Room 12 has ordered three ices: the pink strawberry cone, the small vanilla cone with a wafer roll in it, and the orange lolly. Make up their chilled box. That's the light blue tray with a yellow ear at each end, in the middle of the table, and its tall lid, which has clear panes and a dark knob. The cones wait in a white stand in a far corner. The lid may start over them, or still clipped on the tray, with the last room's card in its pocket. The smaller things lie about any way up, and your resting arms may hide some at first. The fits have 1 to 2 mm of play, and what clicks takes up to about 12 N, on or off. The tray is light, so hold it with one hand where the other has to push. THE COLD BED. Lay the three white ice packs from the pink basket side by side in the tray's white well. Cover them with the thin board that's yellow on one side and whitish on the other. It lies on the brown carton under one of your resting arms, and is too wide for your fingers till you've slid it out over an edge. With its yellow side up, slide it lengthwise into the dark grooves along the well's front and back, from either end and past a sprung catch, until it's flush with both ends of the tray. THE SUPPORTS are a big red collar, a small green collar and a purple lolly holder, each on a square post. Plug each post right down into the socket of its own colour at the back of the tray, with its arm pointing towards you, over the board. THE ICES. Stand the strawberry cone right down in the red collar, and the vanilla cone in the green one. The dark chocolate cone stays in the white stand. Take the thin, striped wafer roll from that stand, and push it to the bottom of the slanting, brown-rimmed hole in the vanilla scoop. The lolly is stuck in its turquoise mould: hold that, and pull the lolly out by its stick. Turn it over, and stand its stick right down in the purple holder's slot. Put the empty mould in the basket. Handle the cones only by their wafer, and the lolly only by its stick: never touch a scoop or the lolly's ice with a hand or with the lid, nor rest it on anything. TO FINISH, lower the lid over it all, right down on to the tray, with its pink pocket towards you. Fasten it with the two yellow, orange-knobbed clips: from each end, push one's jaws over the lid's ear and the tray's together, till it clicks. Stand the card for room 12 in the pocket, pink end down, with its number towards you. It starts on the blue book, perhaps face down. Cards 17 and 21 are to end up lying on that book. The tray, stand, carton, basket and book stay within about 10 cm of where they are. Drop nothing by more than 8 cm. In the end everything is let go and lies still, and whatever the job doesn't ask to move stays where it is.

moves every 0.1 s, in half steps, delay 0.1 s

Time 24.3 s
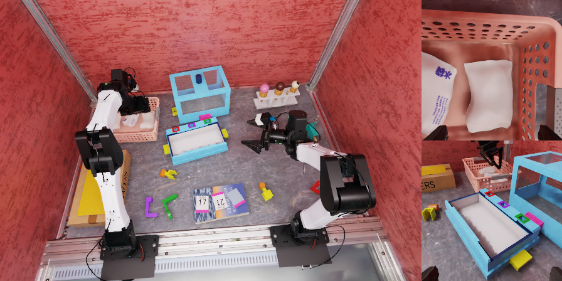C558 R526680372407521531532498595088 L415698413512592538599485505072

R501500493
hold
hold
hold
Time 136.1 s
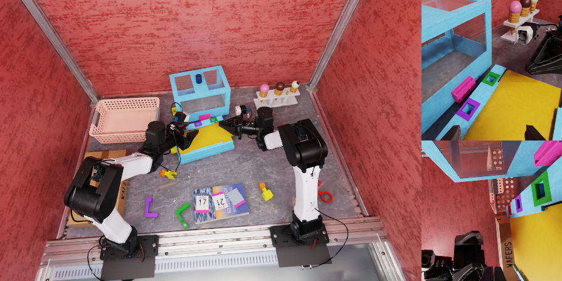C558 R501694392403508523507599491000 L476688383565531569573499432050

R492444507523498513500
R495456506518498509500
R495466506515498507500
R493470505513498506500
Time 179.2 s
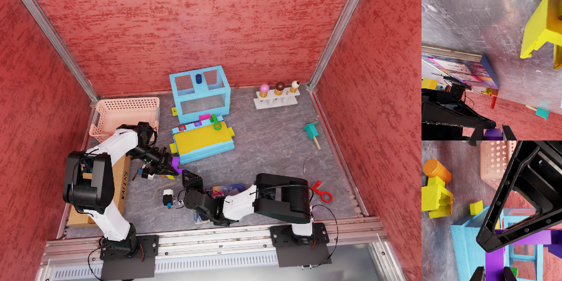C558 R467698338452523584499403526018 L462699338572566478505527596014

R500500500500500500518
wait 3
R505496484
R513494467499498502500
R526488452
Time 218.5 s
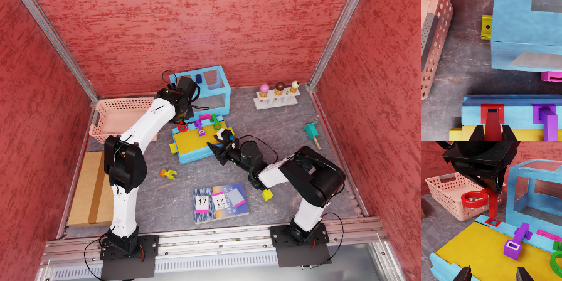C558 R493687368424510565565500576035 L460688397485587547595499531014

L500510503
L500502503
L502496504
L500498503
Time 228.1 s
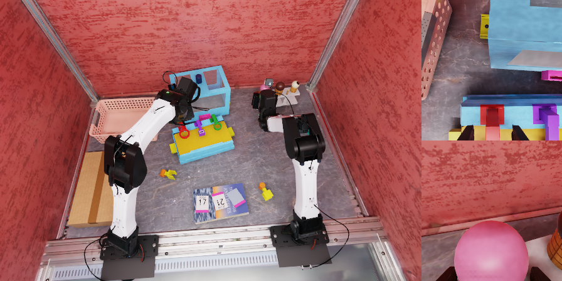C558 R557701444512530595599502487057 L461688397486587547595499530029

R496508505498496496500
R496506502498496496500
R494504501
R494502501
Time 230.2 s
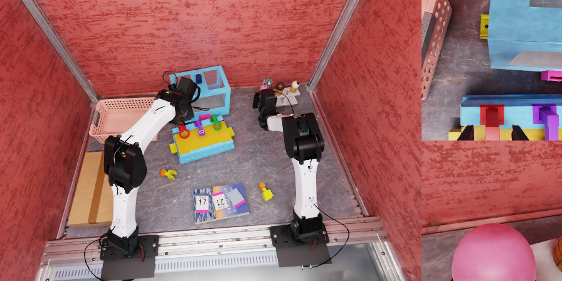C558 R557702444511531594599500488038 L461688397486587547595499530029

R498482499500500500495 L494488501497508495500
R500462500500500500505 L488476498492516491500
R500440497 L481454495486536479500
R500418497 L473430492484552469500
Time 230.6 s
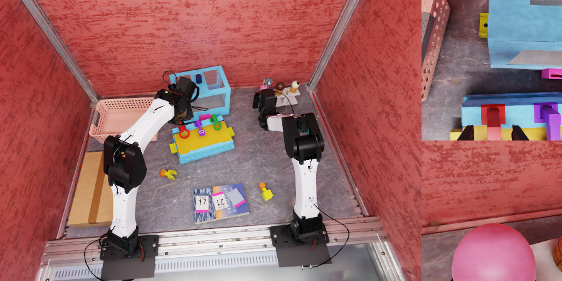C558 R557702444511532594599500488038 L460688397489588546596498527029

R498396499 L474414484490568461500
R499376502506500502500 L481406472498580455500
R493364479512486502500 L495412458507586452500
R485364455514470501500 L503418454517588450500
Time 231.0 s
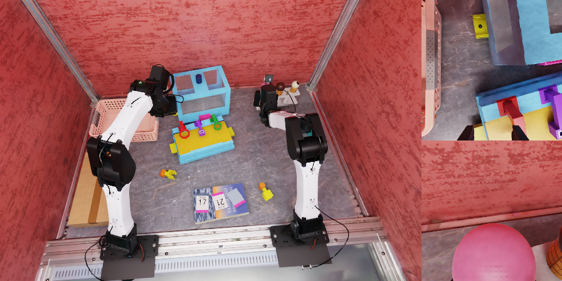C558 R556695443510536593599499490038 L449679398517590540598481500029

R454382417513454500500 L506438448527586450500
R421406394511444499500 L509448451537584450500
R385422385511440499500 L507454452550578450500
R364424389513440500500 L507450459562574452500
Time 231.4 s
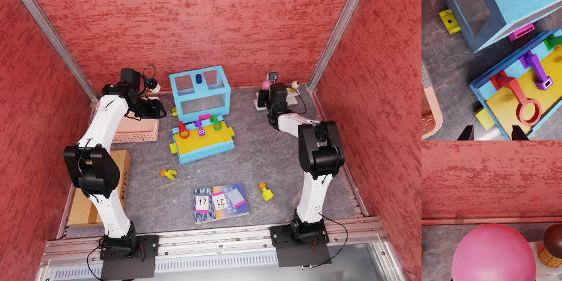C558 R551685427490536593599500510038 L444677389548581534587463467029

R349422395517444501500 L507452459571568452500
R350420396517448501500 L503452461579564453500
R355426400516452502500 L501462457585558455500
R359430400516456502500 L497466456589554459500
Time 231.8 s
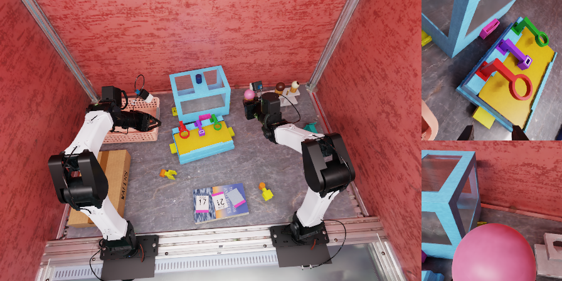C558 R527679410464534587592500538038 L440680382571560537567459438029

R360438403513458503500 L494474449594548462500
R360446403512460502500 L490476448597544465500
R360450409509460502500 L490478448595538468500
R361454412509458502500 L489476453589532472500
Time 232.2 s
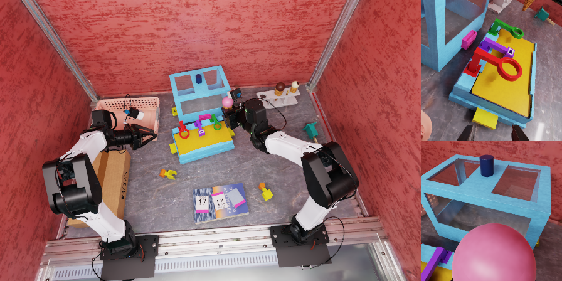C558 R506674397447532579583499556038 L437686374583539540552470420029

R357454419509456502500 L496470463577526477500
R351446427510454503500 L498470470563522479500
R348450447512446504500 L502466484547516483500
R348470460509440502500 L503468490531514487500
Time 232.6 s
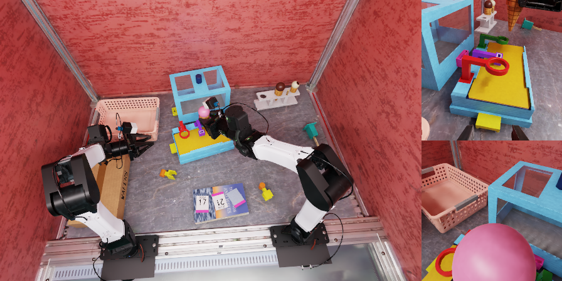C558 R479670383427530562564497576038 L435688368589519542543494410029

R386502486507446501500 L503470493520510488500
R422522499506452499500 L503472493513510487500
R458524498506468499500 L502474494510508487500
R475514496507478503500 L502476491507508488500
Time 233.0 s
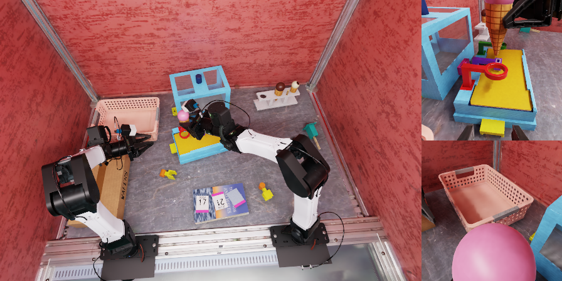C558 R465675382416532545546497589038 L435687368590517541542499409029

R488488498509488507500 L502480494506506489500
R492472501511494509500 L502484494503506493500
R493472502509496507500 L502488497502504494500
R494476501508498506500 L500494500
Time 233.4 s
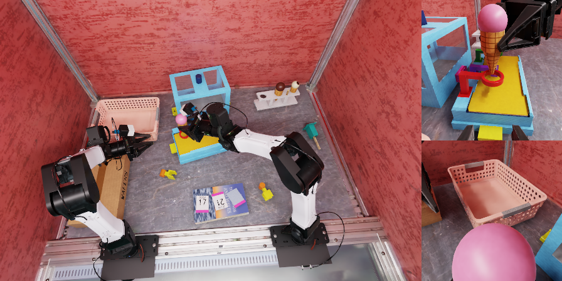C558 R464678381414531540541497591038 L436684368591511539539500408029

R496478502506498505500
R496478502506498505500
R496480502506498505500
R496484502505498504500
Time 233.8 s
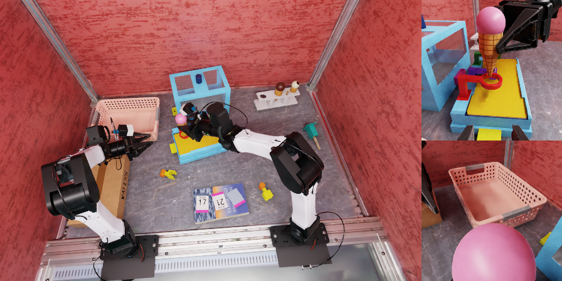C558 R463677381413530540541496591038 L436684367592510538539500408029

R499486502
R499490502
R500492503
R500492503
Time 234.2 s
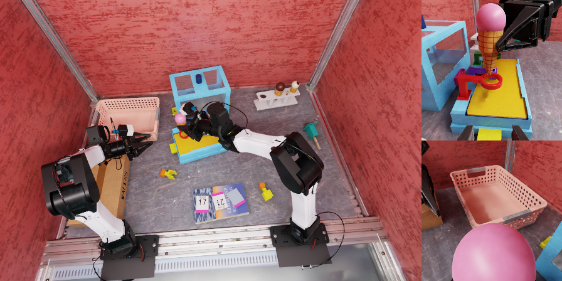C558 R463676381413529540540496592038 L436684367592510538539500408029

R500492503
R499492502
R500494500
hold
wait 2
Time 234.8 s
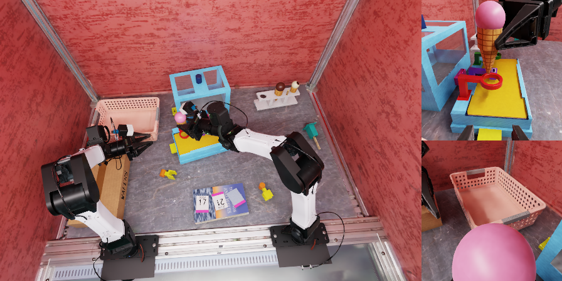C558 R463676382413528540540495592038 L436684367592510538539500408029

R504502498
R507504495
R508508493498500499500
R511510493
R511510493
R509510492
R509514492
R506516492
R506520492
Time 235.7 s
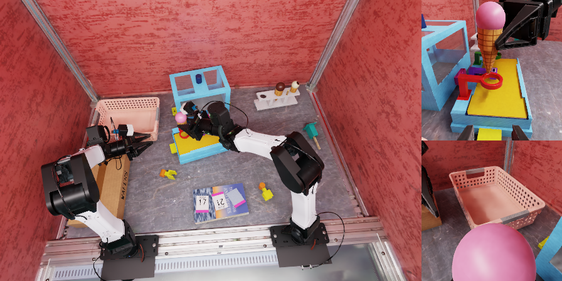C558 R463676382413528540540495591038 L436684368592511538539500408029

R505522494
R505530494
R505536494
R505548494
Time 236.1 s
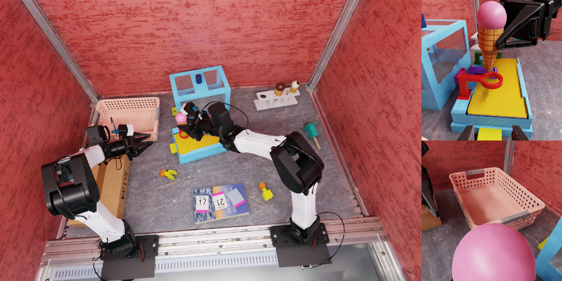C558 R464676382412527540540495591038 L435684368592511539539500408029

R504560495
R502572497495500496500
R502580497494500495500
R504566495494500495500
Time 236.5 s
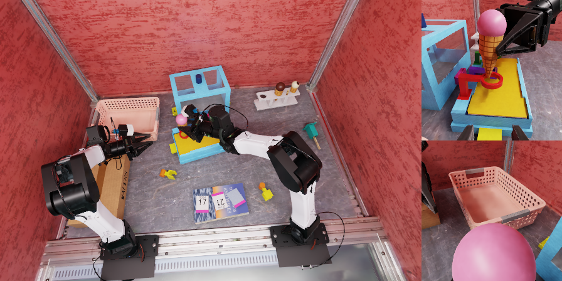C558 R463680382412526540540494591038 L435684368592511539539500408029

R505558497495500496500
R504550498
R504552498
R505554497494500495500
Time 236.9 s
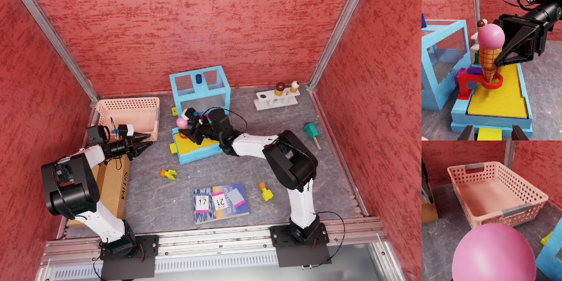C558 R463684382412526540540494591038 L435684368592511539539500408029

R505554494494500495500
R505552494495500496500
R507556495494502495500
R507556495494502495500
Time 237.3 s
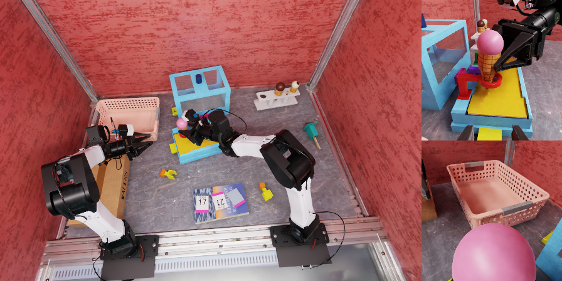C558 R463687382412526540540494591038 L435684368592511539539500408029

R508550493494502495500
R508542493494502495500
R508538493494502495500
R507534495494502495500
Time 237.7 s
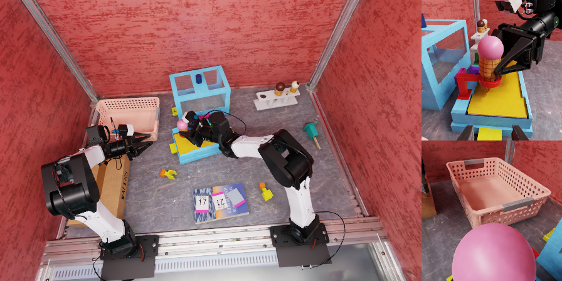C558 R463688382412526540540494592038 L435684368592511539539500408029

R507534495494502495500
R507532495494502495500
R505530497494502495500
R505530497494502495500
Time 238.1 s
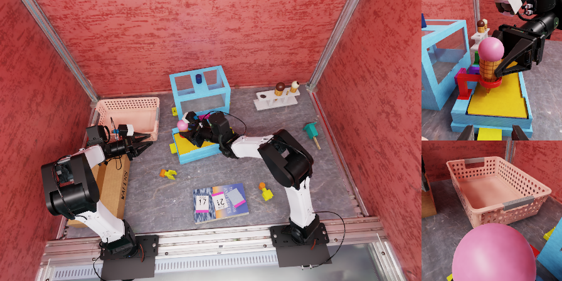C558 R463689382412527540540495592038 L435684368592511539539500408029

R502524497
R502518497
R501508498
R501504498
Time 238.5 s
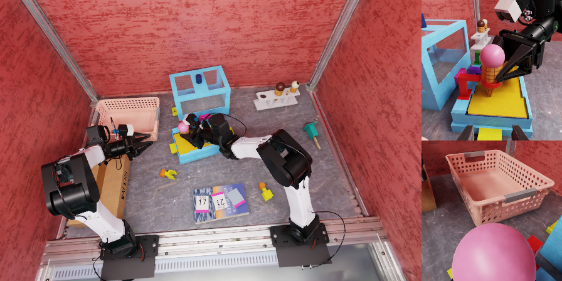C558 R464692381413528539540495592038 L435684368592511539539500408029

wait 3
R500500500
R502500501
R500498500500500500523
R502498501500500500523
R500498500499500502514
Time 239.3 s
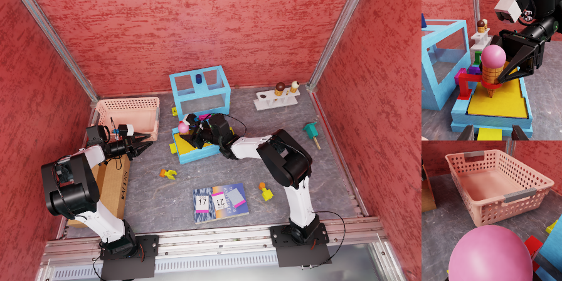C558 R464692382413529540540495591059 L435684368592511539539500408029

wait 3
R500478497
R500460497
R499434494
R499406492502502501500
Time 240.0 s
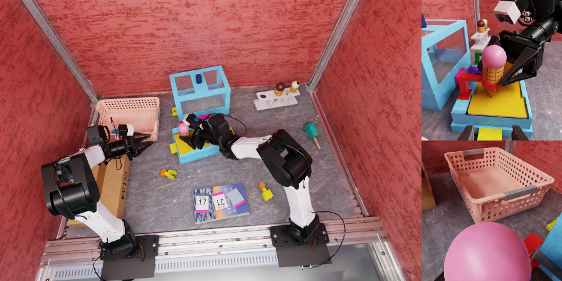C558 R464693381413530540541497591059 L435684368592511539539500408029

R510384487503512502500
R524380486505522504500
R556398491503532502500
R585428493498538499500
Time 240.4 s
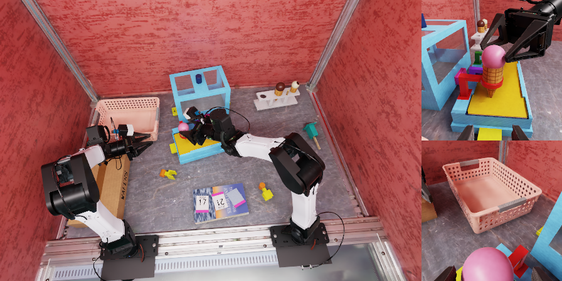C558 R467679380416529545546496589059 L435684368592511539539500408029

R624458512494540498500
R647470525494542498500
R666474543496540499495
R667476547498534499495
